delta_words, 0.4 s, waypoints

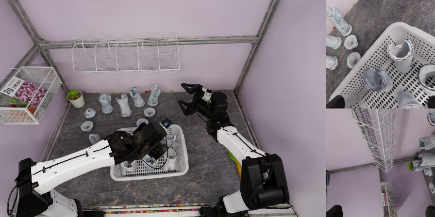R 81 562 552, -70 3 71, -10 98 -15, 88. L -40 634 372, 24 71 66, 70 35 -63, 88. Camera 876, -1 77 64, 100 1 0

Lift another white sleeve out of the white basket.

R right 0 tipaway 0 open 1 L right 63 down 76 near 29 tipnear 25 ccw 7 tipleft 4 open 1
